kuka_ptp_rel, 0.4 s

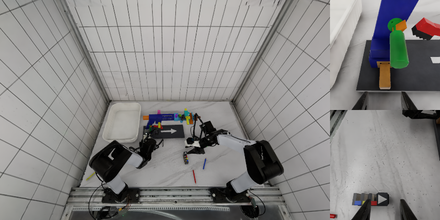R joints 19 91 48 -31 -49 -70, 234 -86 91, -10 76 -64, 99 14 1, 35. L joints -35 95 21 39 -35 -21, 333 175 48, 87 5 -49, 6 -100 0, 35. Camera -120 61 893, 65 0 -76, 0 -100 0

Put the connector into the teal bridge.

R: PTP_REL {A1 1.03, A2 1.62, A3 -2.02, A4 4.52, A5 0.20, A6 1.34}
R: GRIP(35.2)
L: GRIP(35.3)
